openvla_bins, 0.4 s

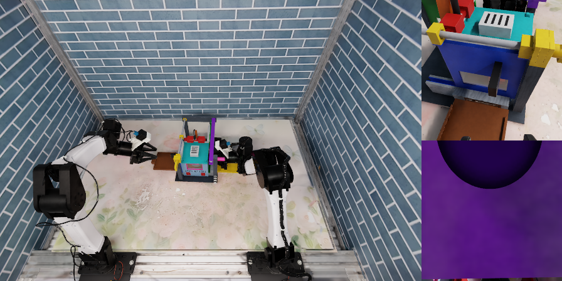R -12 77 946, -100 0 9, 5 -78 62, 9. L -244 54 868, 87 18 46, 17 76 -63, 40. Camera 875, -2 -63 -78

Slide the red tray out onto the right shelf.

139 129 126 127 138 120 13 128 128 128 128 128 128 110
